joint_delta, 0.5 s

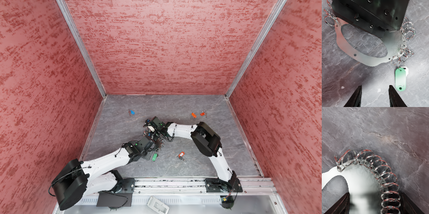R joints 52 128 88 -19 0 4, 333 109 14, 33 38 -86, 75 -67 -1, 68. L joints -47 65 31 -31 -10 -22, 188 144 65, 41 -18 -89, -40 -92 0, 36. Camera -121 66 883, 63 -1 -77, -1 -100 1

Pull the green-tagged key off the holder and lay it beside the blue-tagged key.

R496500496493505504460 L372523503481440374500
